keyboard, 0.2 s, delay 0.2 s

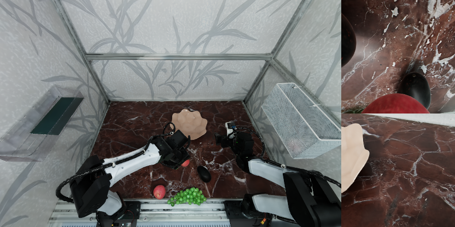R 319 691 422, -14 41 90, 98 -6 18, 94. L 70 688 251, 47 88 8, 75 -44 49, 51. Camera 798, 0 77 64, 100 0 0

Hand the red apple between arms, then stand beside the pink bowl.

R> a37 r26 s15 i3 q12 j4 x8 L> a4 r19 w29 i4 e1 l12 x13
